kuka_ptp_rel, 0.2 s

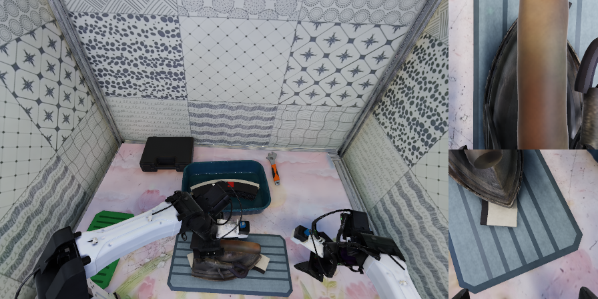R joints -9 58 41 -63 -37 -73, 187 -229 119, 22 57 -79, 93 -38 -1, 79. L joints -49 91 72 -52 10 38, 212 21 129, 4 -37 -93, -100 -3 -3, 75. Camera -55 14 820, 69 1 -72, 4 -100 2

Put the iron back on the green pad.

R: GRIP(78.8)
L: PTP_REL {A1 -0.12, A2 -0.09, A3 -0.16, A4 -0.01, A5 -0.25, A6 -0.13}
